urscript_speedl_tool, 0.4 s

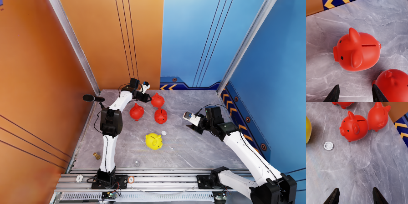R 225 670 407, -46 70 55, 45 -35 82, 48. L -41 734 662, 61 71 36, 73 -31 -61, 47. Camera 868, 0 76 65, 100 0 0

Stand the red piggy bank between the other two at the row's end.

speedl(in_tool([0.000, 0.000, 0.000, 0.00, 0.00, 0.00]), a=5) # right
rq_move(126) # right
speedl(in_tool([0.001, 0.000, 0.000, -0.01, 0.01, 0.01]), a=5) # left
rq_move(126) # left
